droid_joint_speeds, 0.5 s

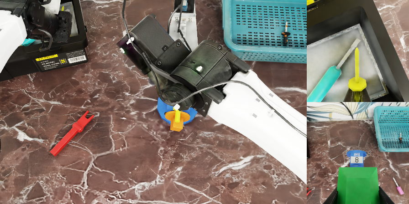R joints 48 105 107 -63 37 44, 364 -48 262, 69 -10 -72, -11 -99 4, 50. L joints -9 123 107 -46 -1 1, 525 231 121, 46 -5 -89, -15 -99 -3, 9. Camera 7 -2 857, 41 1 -91, 0 -100 -1

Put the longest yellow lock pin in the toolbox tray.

[0.00, 0.00, 0.00, 0.00, 0.00, 0.00, 0.92, 0.00, -0.01, -0.01, 0.01, 0.00, 0.00, 1.00]
